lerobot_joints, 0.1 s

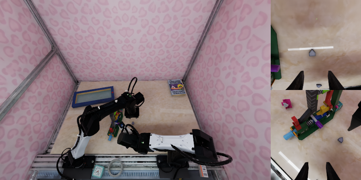R joints 79 74 46 -28 28 29, 140 -9 128, 55 39 -74, 64 -77 7, 31. L joints -51 128 114 -72 4 -50, 279 -49 90, -2 -8 -100, -1 -100 8, 43. Camera -114 -80 884, 64 1 -77, 0 -100 -2
{"right_j1.pos": 78.9, "right_j2.pos": 74.4, "right_j3.pos": 45.8, "right_j4.pos": -27.7, "right_j5.pos": 28.2, "right_j6.pos": 28.8, "right_grip.pos": 33, "left_j1.pos": -50.7, "left_j2.pos": 127.8, "left_j3.pos": 114.1, "left_j4.pos": -72.4, "left_j5.pos": 3.6, "left_j6.pos": -49.8, "left_grip.pos": 46}

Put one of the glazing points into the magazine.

{"right_j1.pos": 78.9, "right_j2.pos": 74.4, "right_j3.pos": 45.8, "right_j4.pos": -27.7, "right_j5.pos": 28.2, "right_j6.pos": 28.8, "right_grip.pos": 34, "left_j1.pos": -51.2, "left_j2.pos": 130.4, "left_j3.pos": 113.6, "left_j4.pos": -73.5, "left_j5.pos": 3.3, "left_j6.pos": -50.7, "left_grip.pos": 44}
